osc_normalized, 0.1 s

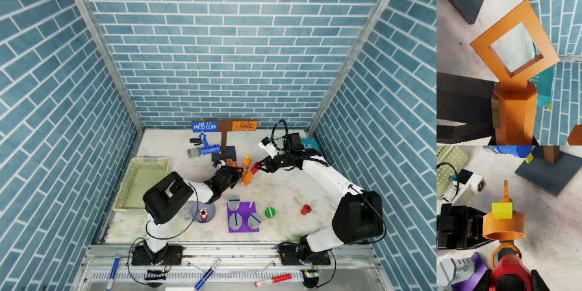R 341 -136 185, 28 68 -68, 66 -65 -37, 35. L 358 -59 103, 69 -62 -37, 22 -30 93, 23. Camera -128 61 883, 64 -1 -77, 0 -100 1

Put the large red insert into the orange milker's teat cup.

[-0.002, 0.001, -0.003, 0.000, 0.000, 0.000, 1.00, 0.000, 0.000, 0.000, 0.000, 0.000, 0.000, 1.00]
